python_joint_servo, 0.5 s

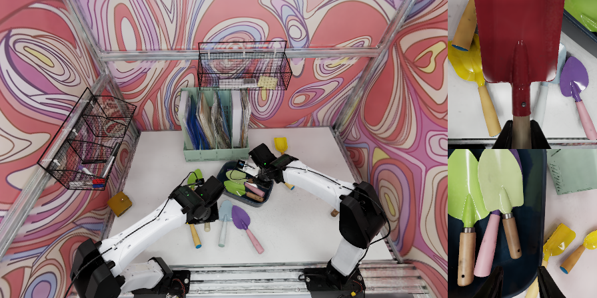R joints 37 104 80 -42 12 -34, 366 -78 110, 45 6 -89, 83 -40 39, 36. L joints -45 73 59 -62 -7 -51, 192 141 131, 25 -8 -96, 11 -99 11, 17. Camera -102 69 872, 63 1 -78, -1 -100 -2
right.servo_j([0.642, 1.813, 1.399, -0.738, 0.214, -0.587])
right.gripper.move(0.036)
left.servo_j([-0.785, 1.270, 1.025, -1.086, -0.117, -0.885])
left.gripper.move(0.017)

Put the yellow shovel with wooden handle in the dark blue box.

right.servo_j([0.542, 1.665, 1.300, -0.915, 0.288, -0.201])
right.gripper.move(0.041)
left.servo_j([-0.831, 1.467, 1.220, -1.126, -0.135, -1.121])
left.gripper.move(0.003)
